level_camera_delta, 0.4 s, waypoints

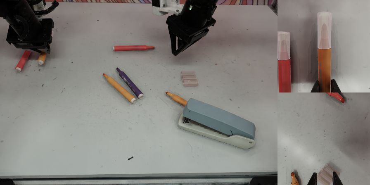R 108 333 478, -18 97 15, 74 3 67, 24. L -247 381 528, 2 92 39, 100 -4 2, 14. Camera 411, 2 71 70, 100 -3 0

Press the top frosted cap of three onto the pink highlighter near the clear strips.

R529511501510402475501 L492511484492500505486
